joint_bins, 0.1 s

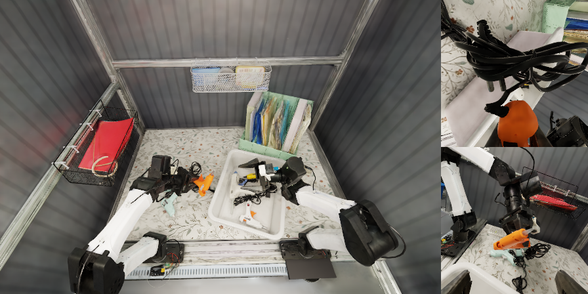R joints 22 72 29 54 -72 -7, 204 -46 271, -6 100 6, 95 4 30, 76. L joints -13 58 46 -38 34 -70, 240 146 192, 38 -69 -62, 52 -39 76, 26. Camera -150 33 875, 64 0 -77, -2 -100 -2

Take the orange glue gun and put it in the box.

132 141 134 142 125 136 193 126 131 121 157 140 129 0
